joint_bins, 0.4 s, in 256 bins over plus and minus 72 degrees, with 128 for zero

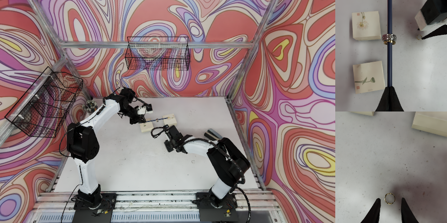R joints 40 96 49 -12 5 9, 308 -76 42, 46 26 -85, 49 -87 0, 31. L joints -20 116 104 -63 29 58, 397 81 157, 7 -53 -85, -99 -15 2, 5. Camera -120 -60 878, 63 0 -77, -1 -100 0

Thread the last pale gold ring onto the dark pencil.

128 128 128 128 128 128 85 128 128 128 128 128 128 0
